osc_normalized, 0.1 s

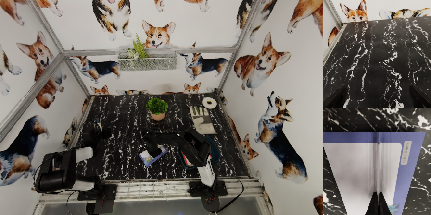R 204 -1 26, 1 0 -100, -81 -59 -1, 2. L 371 344 85, 89 5 -45, 2 -100 -8, 93. Camera -128 -49 884, 64 -1 -77, -3 -100 -1

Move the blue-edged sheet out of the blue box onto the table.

[0.000, 0.000, 0.000, 0.000, 0.000, 0.000, 1.00, 0.000, 0.000, 0.000, 0.000, 0.000, 0.000, -1.00]
